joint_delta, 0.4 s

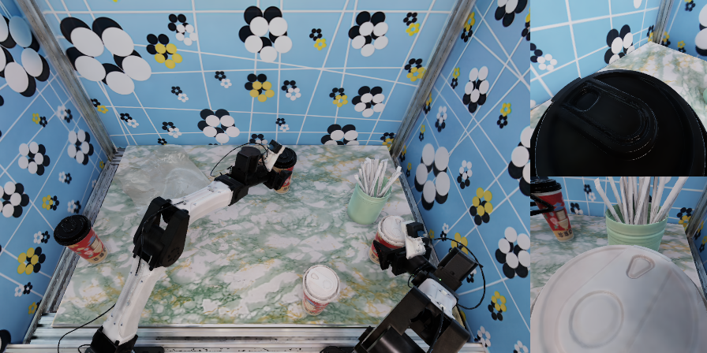R joints -50 72 26 1 -60 -39, 280 -413 119, 89 28 -36, 29 -96 -3, 90. L joints -34 140 113 5 12 5, 553 -107 125, 63 -67 -39, -73 -69 1, 78. Camera -119 -56 885, 64 0 -77, 0 -100 0

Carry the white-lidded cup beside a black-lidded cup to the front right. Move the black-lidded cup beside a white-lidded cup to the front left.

R365267383464514497501 L504394385530503505498
